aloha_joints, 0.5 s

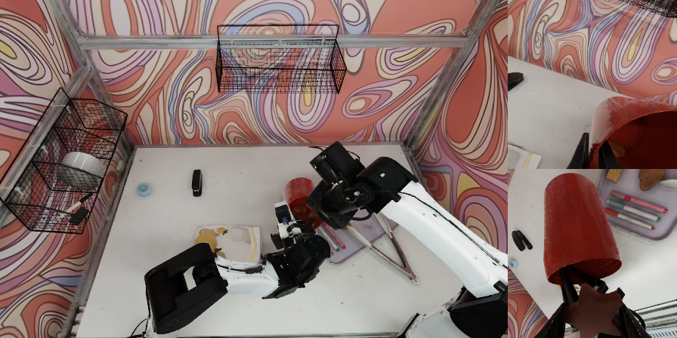R joints 41 90 98 -76 3 81, 271 -86 265, 33 21 -92, -59 -71 -38, 50. L joints -66 108 57 33 -73 -33, 317 -17 193, 99 13 -9, 15 -95 28, 11. Camera -109 71 890, 64 0 -77, -1 -100 -1
[-1.152, 1.877, 1.000, 0.583, -1.270, -0.573, 0.12, 0.709, 1.570, 1.716, -1.318, 0.059, 1.409, 0.54]

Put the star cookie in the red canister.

[-1.152, 1.877, 1.000, 0.583, -1.270, -0.573, 0.00, 0.703, 1.578, 1.615, -1.207, 0.050, 1.402, 0.43]
